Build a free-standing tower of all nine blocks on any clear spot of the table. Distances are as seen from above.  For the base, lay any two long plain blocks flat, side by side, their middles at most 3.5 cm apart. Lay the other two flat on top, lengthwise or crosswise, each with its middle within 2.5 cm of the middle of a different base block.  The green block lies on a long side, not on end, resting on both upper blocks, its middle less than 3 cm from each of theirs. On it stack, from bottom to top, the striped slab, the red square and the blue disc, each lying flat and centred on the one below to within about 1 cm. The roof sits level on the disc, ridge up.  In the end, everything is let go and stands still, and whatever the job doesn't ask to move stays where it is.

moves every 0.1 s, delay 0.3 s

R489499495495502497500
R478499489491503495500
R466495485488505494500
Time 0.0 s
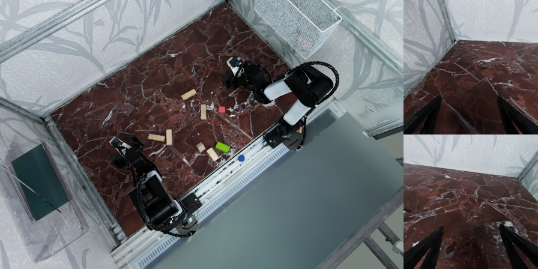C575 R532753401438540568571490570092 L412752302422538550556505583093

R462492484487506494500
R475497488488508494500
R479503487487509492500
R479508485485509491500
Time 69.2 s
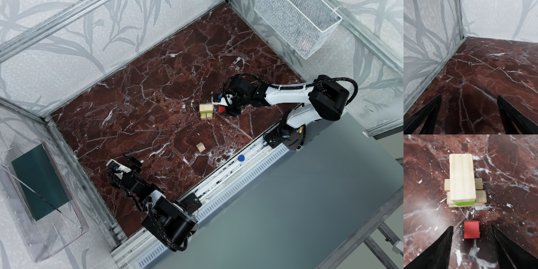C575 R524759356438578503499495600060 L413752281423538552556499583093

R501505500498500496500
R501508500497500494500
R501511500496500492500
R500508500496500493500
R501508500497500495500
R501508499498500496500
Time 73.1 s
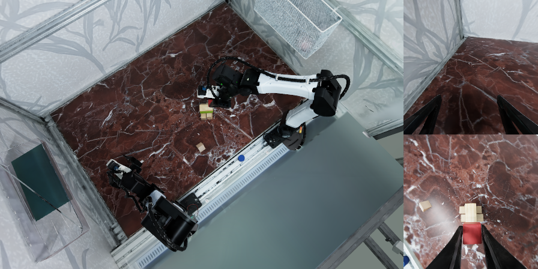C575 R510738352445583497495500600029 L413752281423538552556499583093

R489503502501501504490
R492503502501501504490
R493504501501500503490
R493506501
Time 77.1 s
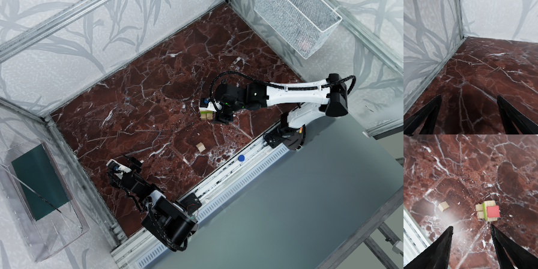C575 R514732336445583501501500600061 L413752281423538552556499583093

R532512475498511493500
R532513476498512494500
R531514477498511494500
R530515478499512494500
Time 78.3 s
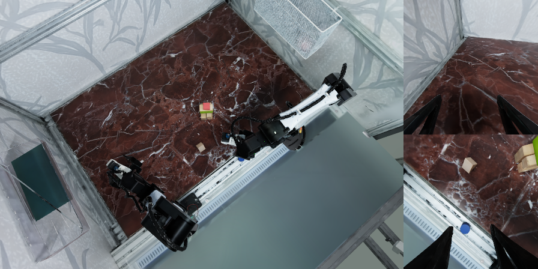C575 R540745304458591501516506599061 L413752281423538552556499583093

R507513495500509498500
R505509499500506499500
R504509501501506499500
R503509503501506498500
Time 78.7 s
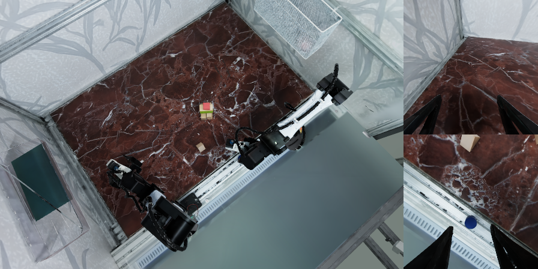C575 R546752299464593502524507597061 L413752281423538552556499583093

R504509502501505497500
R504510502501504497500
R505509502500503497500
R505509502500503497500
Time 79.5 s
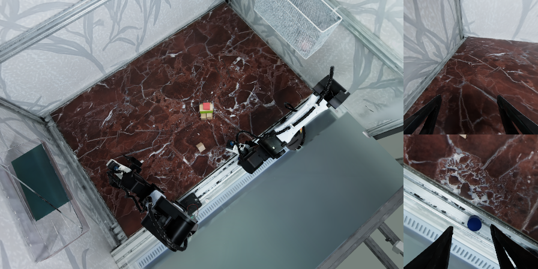C575 R548757296466594503533509594061 L413752281423538552556499583093

R504502504
R504502504
R504502504
R504502505
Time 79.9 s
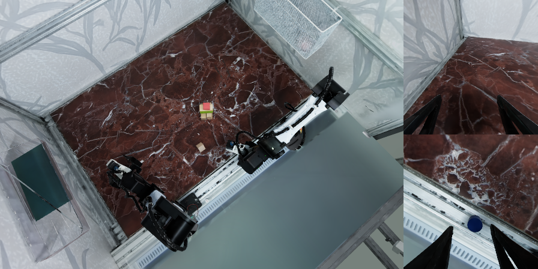C575 R548759296467594502534510593061 L413752281423538552556499583093

R504502504
R503501504
R503501503
R502500502
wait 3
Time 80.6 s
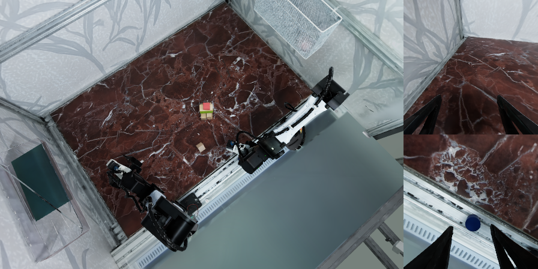C575 R549759297469595503534508594061 L413752281423538552556499583093

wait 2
R499504500503500497500
R499508501506500494500
R498509501508500492500
R496503499505500495500
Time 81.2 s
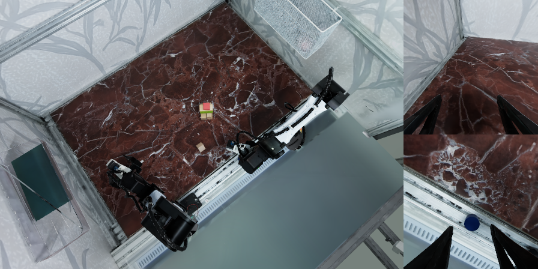C575 R549759297470595504534507594062 L413752281423538552556499583093

R495501498
R496502499
R497505499
R497507500
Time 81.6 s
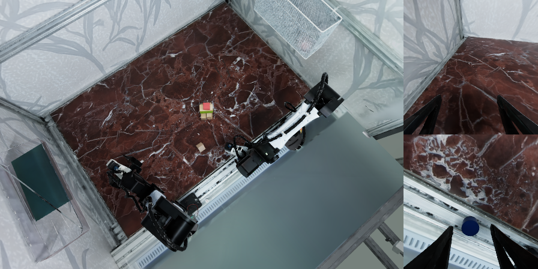C575 R550762297476597510535498594061 L413752281423538552556499583093

R497505500
R498504500
R498503501
R499502501
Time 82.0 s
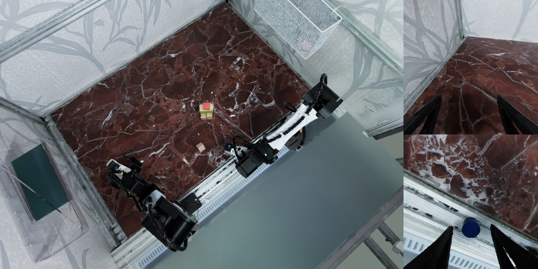C575 R549763297477597511535498594061 L413752281423538552556499583093

R499502501
R499502501
R499502501
R499502501
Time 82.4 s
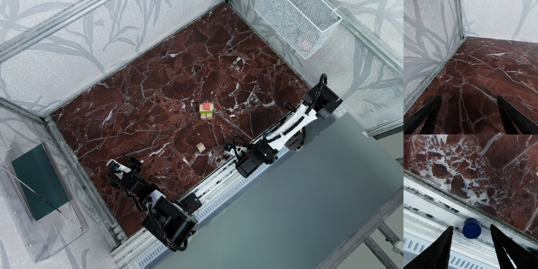C575 R549764297477597511535498594061 L413752281423538552556499583093

hold
hold
hold
hold
R500500501500500500460
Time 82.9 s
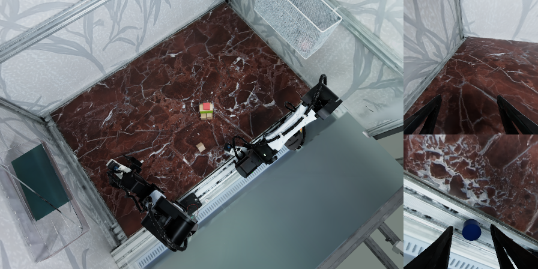C575 R549764297477597511535498594061 L413752281423538552556499583093

R500500501500500500460
R500500501500500500474
R500499500500500500490
R500490500497500503490
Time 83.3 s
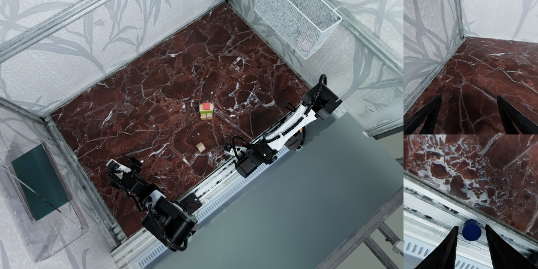C575 R549764297477597511535498594037 L413752281423538552556499583093

R500481499493500507490
R496467505494501507490
R491456509496502505490
R483455522
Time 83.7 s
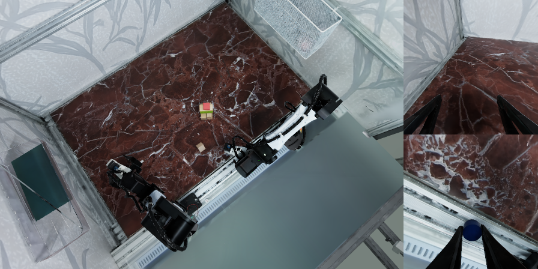C575 R549764297477597511534498594029 L413752281423538552556499583093

R477455530501501499490
R477463535
R480470533501497498490
R484476526500496498490
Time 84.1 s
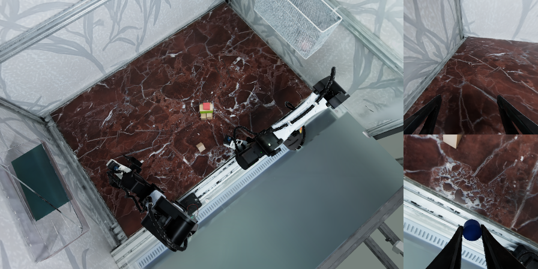C575 R544753302471595507539505592029 L413752281423538552556499583093

R482479525500496498490
R478480525499496499490
R477482524499496499490
R477484525499496499490
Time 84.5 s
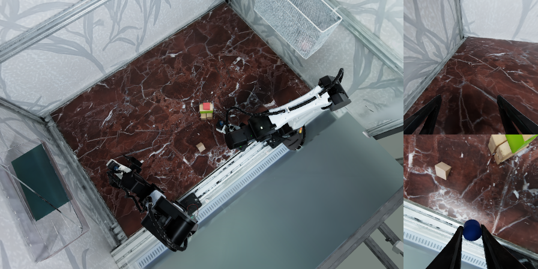C575 R538745313472595510542503591029 L413752281423538552556499583093

R475483525499496500490
R475484524499496500490
R474485526499496501490
R473486526499496501490
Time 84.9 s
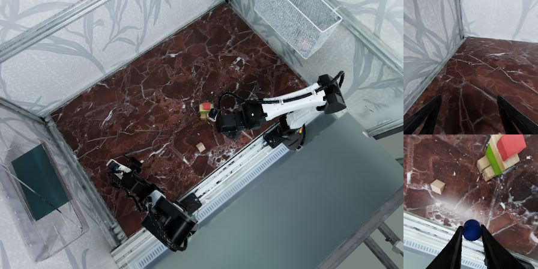C575 R530741324475596512544501590029 L413752281423538552556499583093

R474487526499497501490
R473488526499497501490
R472488527499497501490
R473489526
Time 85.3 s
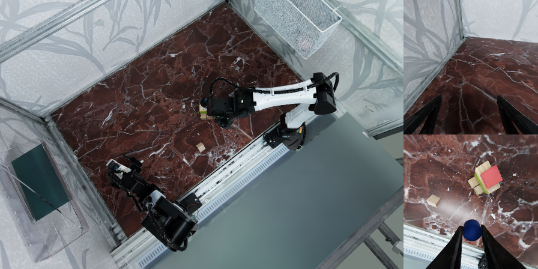C575 R522738335476596513544499590029 L413752281423538552556499583093

R475491523499498502490
R480494518
R482495513
R484494511499498502490
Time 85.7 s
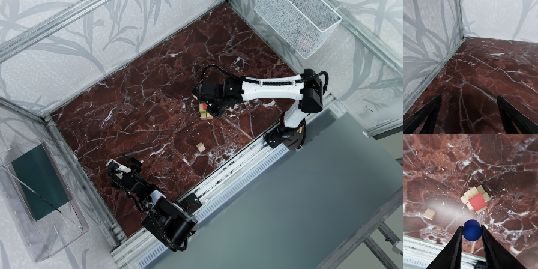C575 R514737345477596514545498589029 L413752281423538552556499583093

R486493506
R489496502
R492499500499500502490
R492501500
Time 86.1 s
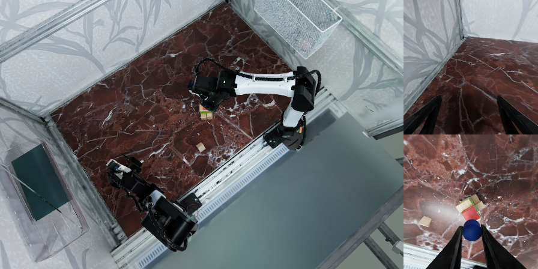C575 R510738351478596514545497589029 L413752281423538552556499583093

R491503501
R491502500499501503490
R492503500499500503490
R493504499499500503490
